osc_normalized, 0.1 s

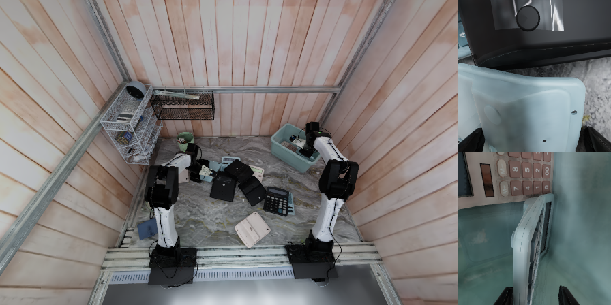R 508 -417 119, 38 -31 -87, 62 -62 48, 38. L 418 193 33, 18 -35 -92, -88 37 -31, 86. Camera -120 66 893, 63 -2 -78, -3 -100 0

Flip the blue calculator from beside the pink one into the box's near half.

[-0.012, 0.004, 0.088, 0.002, -0.004, 0.000, 0.13, -0.001, -0.001, 0.003, 0.000, 0.000, 0.000, -1.00]
